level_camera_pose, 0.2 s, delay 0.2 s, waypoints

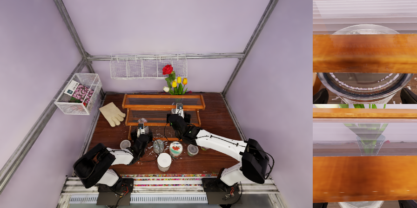R 127 666 480, 6 35 94, 100 -1 -5, 92. L -104 805 436, -1 37 93, 100 2 0, 92. Camera 891, -1 77 64, 100 1 0
R532667370506535594600499495092 L474701359499537593600502500092

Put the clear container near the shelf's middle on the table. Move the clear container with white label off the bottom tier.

R531668378502535594600499498093 L475701366502536593600501498093
